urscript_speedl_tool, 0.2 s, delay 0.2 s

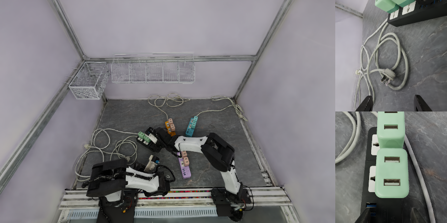R -99 839 414, -57 74 36, 54 0 84, 47. L -167 799 257, -46 45 77, 57 81 -13, 46. Camera 884, 0 77 63, 100 0 0

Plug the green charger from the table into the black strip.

speedl(in_tool([0.133, 0.003, -0.064, -0.02, 0.37, -0.02]), a=5) # right
rq_move(124) # right
speedl(in_tool([0.000, 0.000, 0.000, 0.00, 0.00, 0.00]), a=5) # left
rq_move(126) # left
